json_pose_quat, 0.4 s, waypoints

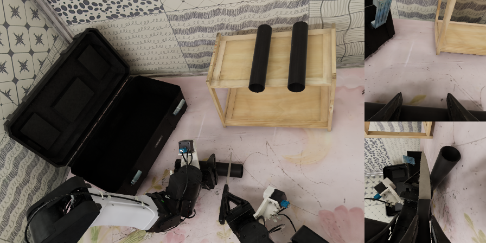R 264 -22 83, 76 62 -21, -16 -13 -98, 18. L 386 74 51, 90 -2 -43, 1 -100 7, 61. Camera 0 -205 866, 50 36 -79, 19 -93 -30
{"right": {"position": [0.264, -0.022, 0.083], "rotation": [0.568, -0.702, 0.334, -0.270], "gripper": 0.018}, "left": {"position": [0.386, 0.074, 0.051], "rotation": [0.027, 0.844, 0.025, 0.535], "gripper": 0.061}}

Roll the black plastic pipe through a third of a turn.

{"right": {"position": [0.268, -0.023, 0.082], "rotation": [0.564, -0.708, 0.332, -0.264], "gripper": 0.000}, "left": {"position": [0.405, 0.078, 0.002], "rotation": [0.009, 0.878, -0.014, 0.479], "gripper": 0.060}}
